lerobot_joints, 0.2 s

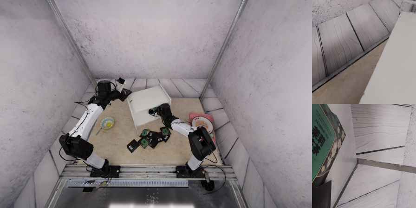R joints 31 95 60 16 17 -85, 457 -95 212, 93 20 -31, 31 7 95, 50. L joints -10 93 97 -29 32 13, 450 143 372, 69 -64 -35, -68 -74 0, 12. Camera -129 -63 893, 66 1 -75, 1 -100 0
{"right_j1.pos": 30.6, "right_j2.pos": 95.2, "right_j3.pos": 59.7, "right_j4.pos": 16.2, "right_j5.pos": 16.6, "right_j6.pos": -84.5, "right_grip.pos": 58, "left_j1.pos": -9.6, "left_j2.pos": 92.9, "left_j3.pos": 97.1, "left_j4.pos": -29.1, "left_j5.pos": 31.5, "left_j6.pos": 12.9, "left_grip.pos": 14}

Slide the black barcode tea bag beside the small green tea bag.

{"right_j1.pos": 30.6, "right_j2.pos": 97.0, "right_j3.pos": 57.5, "right_j4.pos": 14.1, "right_j5.pos": 16.2, "right_j6.pos": -84.3, "right_grip.pos": 58, "left_j1.pos": -9.6, "left_j2.pos": 93.5, "left_j3.pos": 95.6, "left_j4.pos": -33.0, "left_j5.pos": 31.1, "left_j6.pos": 13.0, "left_grip.pos": 14}
